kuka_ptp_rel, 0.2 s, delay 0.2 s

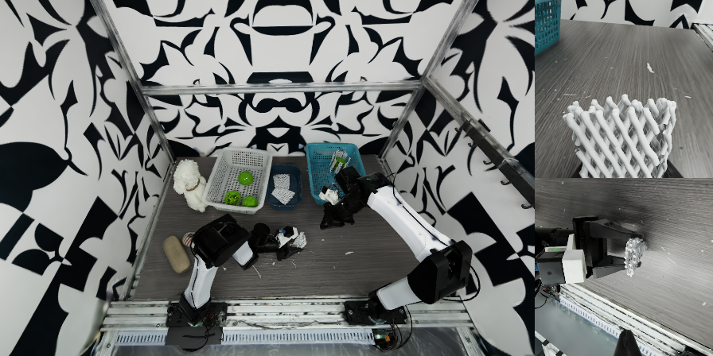R joints 21 87 81 -79 -29 15, 233 -130 197, -8 48 -87, 11 -86 -49, 0. L joints -43 119 33 70 37 7, 233 -61 43, 13 -96 -25, -99 -15 6, 42. Camera -127 63 907, 63 0 -78, -1 -100 0

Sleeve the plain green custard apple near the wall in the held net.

R: PTP_REL {A1 0.00, A2 0.14, A3 0.09, A4 0.06, A5 0.01, A6 0.00}
L: PTP_REL {A1 0.11, A2 -0.01, A3 0.01, A4 -0.18, A5 0.13, A6 0.12}
L: GRIP(41.2)
